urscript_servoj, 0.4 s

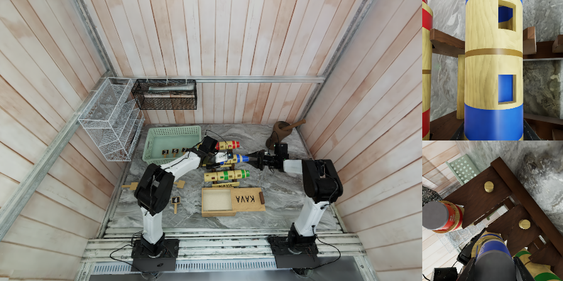R joints 1 110 54 13 -61 83, 409 -150 98, 33 89 -32, -59 -6 -80, 35. L joints -33 110 79 -24 8 54, 398 16 100, 40 -43 -81, -91 -10 -40, 46. Camera -118 62 904, 63 -1 -77, -2 -100 0
servoj([0.0151, 1.9227, 0.9483, 0.2284, -1.0726, 1.4415]) # right
rq_move(160) # right
servoj([-0.5707, 1.9242, 1.3852, -0.4116, 0.1460, 0.9373]) # left
rq_move(130) # left

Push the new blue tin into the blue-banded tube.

servoj([0.0257, 1.9181, 0.9538, 0.2312, -1.0834, 1.4392]) # right
rq_move(192) # right
servoj([-0.5706, 1.9247, 1.3839, -0.4009, 0.1517, 0.9595]) # left
rq_move(161) # left
